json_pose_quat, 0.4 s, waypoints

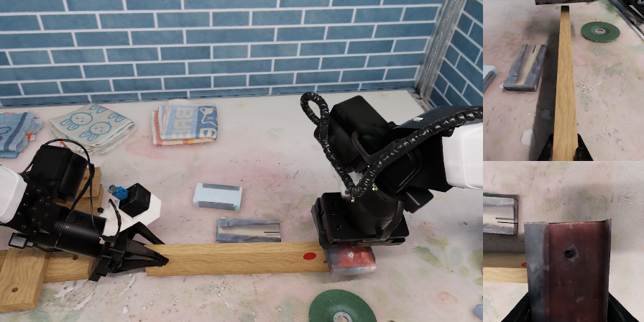R 241 -171 91, 31 4 -95, 7 -100 -2, 62. L 244 100 49, 3 -88 -47, -100 -2 -1, 18. Camera -124 1 561, 75 -4 -66, -3 -100 3
{"right": {"position": [0.241, -0.171, 0.091], "rotation": [0.014, -0.987, -0.035, -0.158], "gripper": 0.062}, "left": {"position": [0.244, 0.100, 0.049], "rotation": [0.354, 0.612, -0.602, 0.370], "gripper": 0.018}}

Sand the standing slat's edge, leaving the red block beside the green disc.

{"right": {"position": [0.242, -0.163, 0.094], "rotation": [0.006, -0.984, -0.014, -0.175], "gripper": 0.022}, "left": {"position": [0.244, 0.100, 0.048], "gripper": 0.000}}
